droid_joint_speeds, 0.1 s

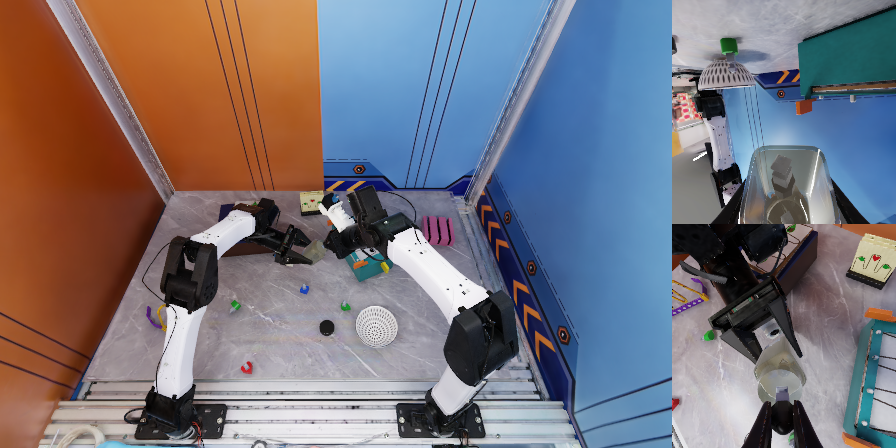R joints 28 95 86 -41 -20 -5, 365 -45 224, 39 58 -72, 69 -70 -19, 15. L joints -18 135 110 -62 76 -88, 391 12 135, -28 -93 -26, 95 -31 9, 45. Camera -134 -58 879, 65 0 -76, 0 -100 0

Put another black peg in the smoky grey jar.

[0.00, 0.01, -0.02, 0.04, 0.00, -0.01, 1.00, 0.00, 0.00, 0.00, 0.00, 0.00, 0.00, 0.63]
